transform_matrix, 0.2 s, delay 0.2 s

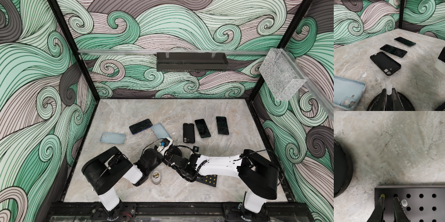R 202 -68 33, 42 -14 -90, -31 -95 0, 15. L 287 32 115, 71 -67 -21, -68 -73 -1, 10. Camera -135 62 908, 64 0 -77, 0 -100 0
right matrix: 0.854 -0.310 0.418 0.202 -0.276 -0.951 -0.141 -0.068 0.441 0.005 -0.898 0.033; gripper: 0.015
left matrix: 0.151 -0.684 0.714 0.287 -0.151 -0.729 -0.667 0.032 0.977 -0.007 -0.213 0.115; gripper: 0.010

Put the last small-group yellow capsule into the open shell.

right matrix: 0.851 -0.319 0.417 0.207 -0.294 -0.948 -0.125 -0.060 0.435 -0.017 -0.900 0.030; gripper: 0.016
left matrix: 0.152 -0.684 0.714 0.287 -0.149 -0.730 -0.667 0.032 0.977 -0.005 -0.213 0.116; gripper: 0.006
